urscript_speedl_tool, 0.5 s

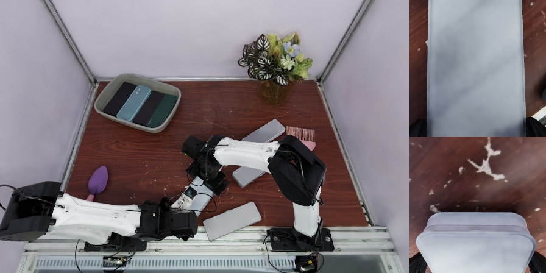R 0 814 299, -11 99 -8, 78 4 -62, 94. L -82 812 189, 24 88 41, 81 5 -59, 94. Camera 846, 0 85 53, 100 0 0

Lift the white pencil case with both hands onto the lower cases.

speedl(in_tool([-0.001, 0.000, 0.001, 0.01, 0.01, -0.01]), a=5) # right
rq_move(1) # right
speedl(in_tool([-0.001, 0.001, 0.000, 0.00, 0.00, 0.00]), a=5) # left
rq_move(0) # left
